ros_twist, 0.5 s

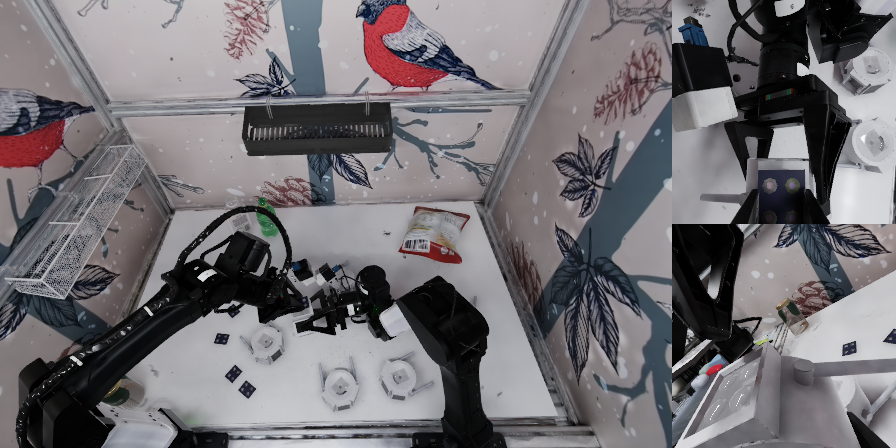R 255 35 145, -26 96 -1, 78 21 -58, 78. L 255 45 219, 17 -63 -76, -96 -26 0, 27. Camera -97 -62 895, 65 2 -76, 0 -100 -3

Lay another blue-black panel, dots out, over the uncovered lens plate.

right_twist: {linear: {x: 0.000, y: 0.000, z: -0.001}, angular: {x: 0.00, y: 0.01, z: 0.00}}
right_gripper: {position: 0.066}
left_twist: {linear: {x: -0.001, y: 0.000, z: -0.002}, angular: {x: 0.00, y: 0.00, z: 0.00}}
left_gripper: {position: 0.023}
